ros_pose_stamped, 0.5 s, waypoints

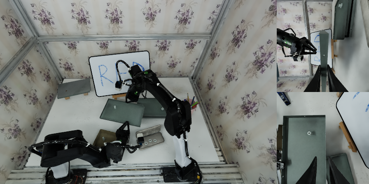R 370 -17 193, 9 48 -87, 97 -24 -3, 25. L 232 -13 146, 97 -26 -1, -1 2 -100, 12. Camera -146 -66 863, 65 -2 -76, -2 -100 0
right_pose: {position: {x: 0.3696, y: -0.0173, z: 0.1929}, orientation: {x: -0.765, y: -0.591, z: -0.191, w: 0.167}}
right_gripper: {position: 0.0254}
left_pose: {position: {x: 0.2315, y: -0.0134, z: 0.1461}, orientation: {x: -0.430, y: 0.567, z: -0.553, w: 0.433}}
left_gripper: {position: 0.0124}

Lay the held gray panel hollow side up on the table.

right_pose: {position: {x: 0.3844, y: -0.0054, z: 0.1833}, orientation: {x: -0.757, y: -0.592, z: -0.222, w: 0.166}}
right_gripper: {position: 0.0256}
left_pose: {position: {x: 0.2315, y: -0.0133, z: 0.1461}, orientation: {x: -0.430, y: 0.567, z: -0.553, w: 0.433}}
left_gripper: {position: 0.0000}
